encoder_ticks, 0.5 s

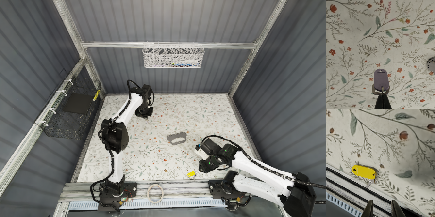R joints 42 55 33 -58 -14 22, 85 -167 65, -6 29 -95, 37 -88 -29, 21. L joints -20 118 115 -82 3 -6, 386 158 155, 6 -7 -100, -24 -97 6, 2. Camera -119 67 876, 63 -2 -78, -3 -100 1
2531,2678,2418,1391,1885,2298,21,1822,3390,3352,1118,2081,1975,2

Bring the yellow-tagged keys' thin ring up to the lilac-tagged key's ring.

2380,2655,2333,1458,1705,2181,22,1822,3390,3352,1118,2081,1975,0
